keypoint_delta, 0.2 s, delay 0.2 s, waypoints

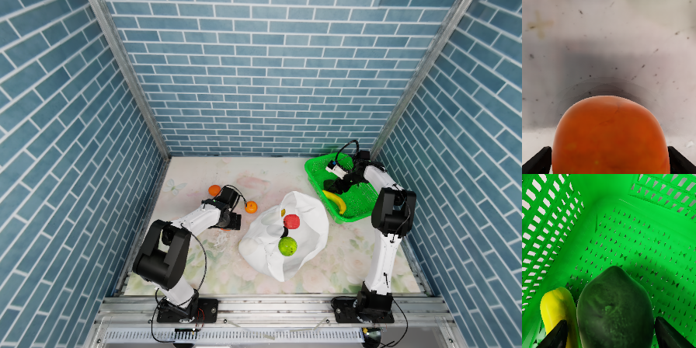R 376 837 632, -40 86 32, 65 2 76, 71. L -134 854 427, -2 96 28, 100 3 -2, 93. Camera 889, 2 77 64, 100 -2 0

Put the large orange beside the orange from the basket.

R500494500497501499503499506 L500499507513493510504499513
